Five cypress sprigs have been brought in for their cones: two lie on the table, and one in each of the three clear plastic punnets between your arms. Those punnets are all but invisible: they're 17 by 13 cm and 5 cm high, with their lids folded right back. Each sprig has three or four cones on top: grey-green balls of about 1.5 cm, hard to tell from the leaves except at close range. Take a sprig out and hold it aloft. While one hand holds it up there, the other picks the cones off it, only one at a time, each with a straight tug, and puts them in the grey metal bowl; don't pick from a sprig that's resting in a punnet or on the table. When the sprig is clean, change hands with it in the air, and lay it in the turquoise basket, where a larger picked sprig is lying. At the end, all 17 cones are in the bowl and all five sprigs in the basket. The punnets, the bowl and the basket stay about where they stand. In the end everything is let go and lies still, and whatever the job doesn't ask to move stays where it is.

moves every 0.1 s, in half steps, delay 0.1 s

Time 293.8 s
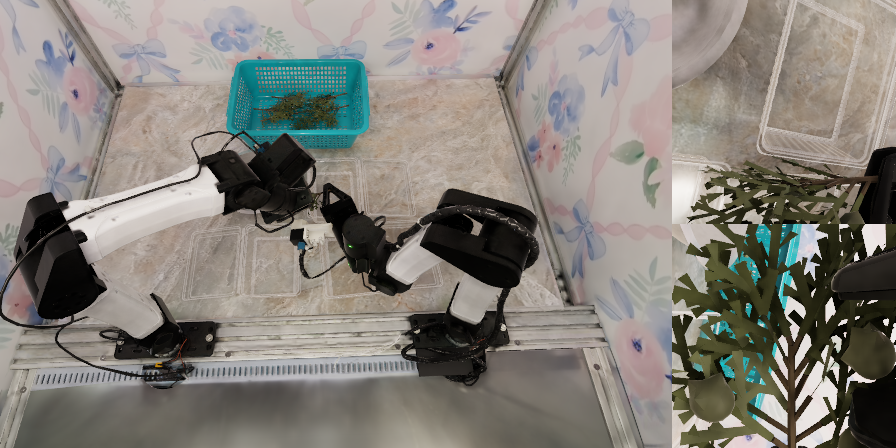C562 R497677366462509592477403500007 L484676354527588540588461527028

hold
hold
hold
hold
L498500499500500500473
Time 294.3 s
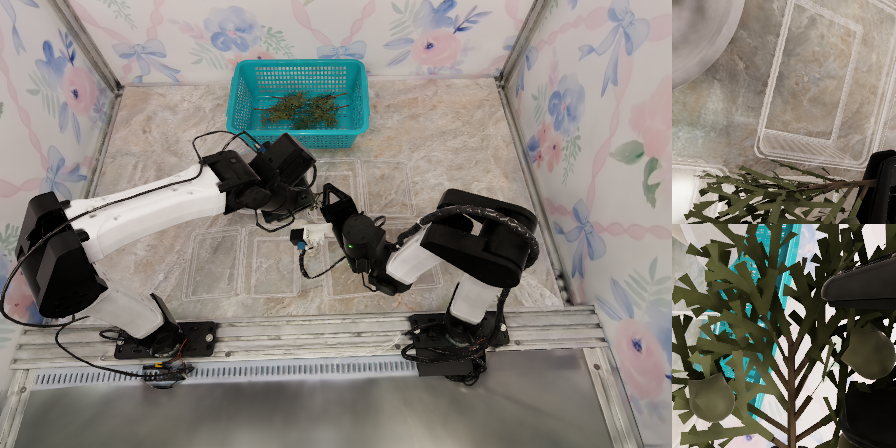C562 R497677366462509592477403500007 L485676355527588540588461527028

L498500499498500499473
L500488474500500500488
L501474450500500500488
L501462427500498500488
L502448407
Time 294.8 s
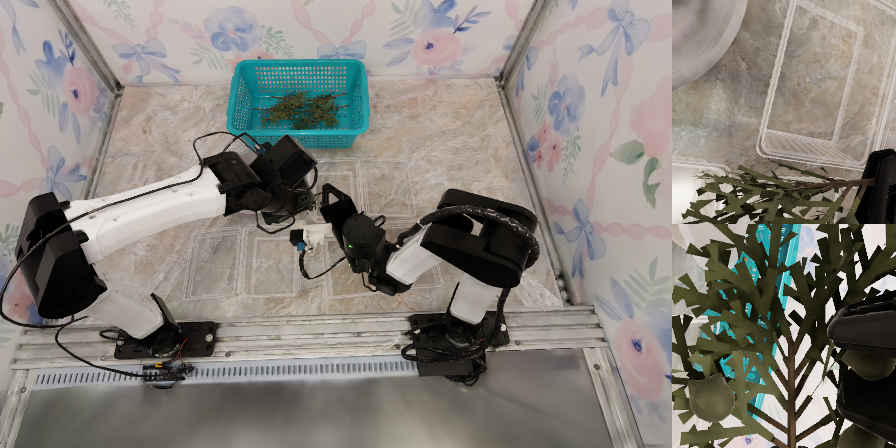C562 R496676365461509591477403500007 L484675354525587542588462527013

R508508503 L507444391494502495490
R511514506499506494495 L507442391494502495490
R508512503500504497495 L496444411494496498490
R503512500 L491452437498492499490
R501510498 L486456459501490498490
